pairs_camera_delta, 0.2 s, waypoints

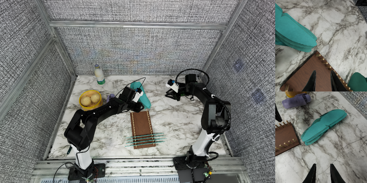R 211 19 946, -74 15 66, 38 -72 58, 25. L 25 106 909, 63 20 76, 73 20 -66, 25. Camera 896, 3 -61 -79

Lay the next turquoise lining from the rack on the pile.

R: position x=+0 y=+0 z=+0 grip=+1 | L: position x=+18 y=+75 z=-45 rotation rx=+6.6 ry=+4.5 rz=+26.8
